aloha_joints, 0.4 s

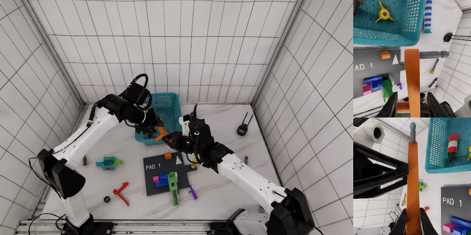R joints 36 73 56 -8 -22 53, 291 -20 257, 46 79 -42, 19 -54 -82, 16. L joints -34 106 113 -67 18 -57, 344 16 269, 21 -53 -82, 25 -78 57, 38. Camera -123 -60 886, 65 0 -76, 0 -100 0
[-0.590, 1.844, 1.980, -1.170, 0.322, -0.994, 0.40, 0.620, 1.275, 0.969, -0.145, -0.381, 0.930, 0.17]

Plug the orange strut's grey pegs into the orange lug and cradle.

[-0.566, 1.742, 1.819, -0.955, 0.341, -0.650, 0.49, 0.538, 1.393, 1.179, -0.421, -0.507, 1.043, 0.00]
